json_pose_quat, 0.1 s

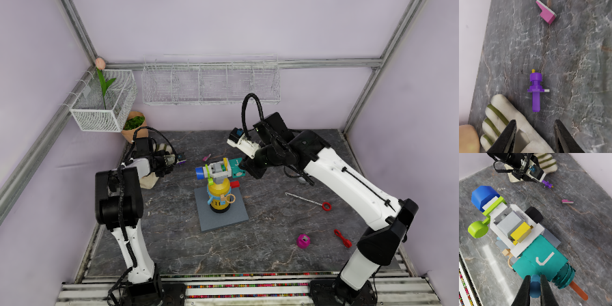R 314 14 300, 34 54 -77, 85 -53 0, 13. L 505 313 65, 61 -29 -74, -79 -26 -55, 38. Camera -110 67 878, 63 -2 -77, -2 -100 0
{"right": {"position": [0.314, 0.014, 0.300], "rotation": [0.165, -0.824, -0.454, -0.296], "gripper": 0.013}, "left": {"position": [0.505, 0.313, 0.065], "rotation": [0.090, -0.711, 0.603, -0.350], "gripper": 0.038}}

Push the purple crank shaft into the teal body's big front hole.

{"right": {"position": [0.314, 0.014, 0.301], "rotation": [0.165, -0.824, -0.454, -0.297], "gripper": 0.010}, "left": {"rotation": [0.090, -0.712, 0.602, -0.350], "gripper": 0.037}}
